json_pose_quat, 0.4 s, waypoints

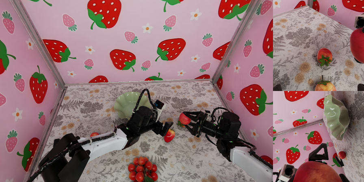R 312 -197 190, 63 75 -20, -34 3 -94, 52. L 329 -98 170, 50 -77 -40, -78 -60 17, 95. Camera -48 43 804, 67 -2 -75, -4 -100 -2
{"right": {"position": [0.312, -0.197, 0.190], "rotation": [0.617, -0.684, 0.366, -0.132], "gripper": 0.052}, "left": {"position": [0.329, -0.098, 0.170], "rotation": [0.306, 0.771, -0.328, 0.453], "gripper": 0.095}}

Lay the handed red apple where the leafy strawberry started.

{"right": {"position": [0.366, -0.138, 0.200], "rotation": [0.624, -0.696, 0.336, -0.113], "gripper": 0.041}, "left": {"position": [0.335, -0.069, 0.205], "rotation": [0.363, 0.729, -0.266, 0.516], "gripper": 0.096}}
